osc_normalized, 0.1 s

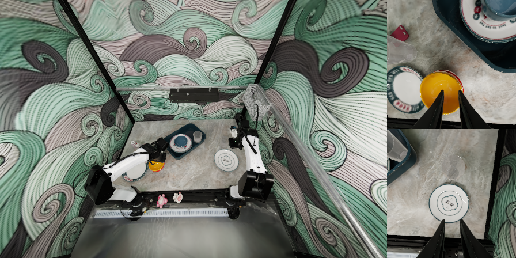R 298 -344 206, 32 3 -95, 9 -100 0, 27. L 252 179 116, 32 11 -94, -12 -98 -15, 28. Camera -135 -70 894, 65 0 -76, -1 -100 -1

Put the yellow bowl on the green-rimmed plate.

[0.000, 0.000, 0.000, 0.000, 0.000, 0.000, 0.41, -0.016, -0.015, -0.007, 0.005, 0.005, -0.005, 0.40]
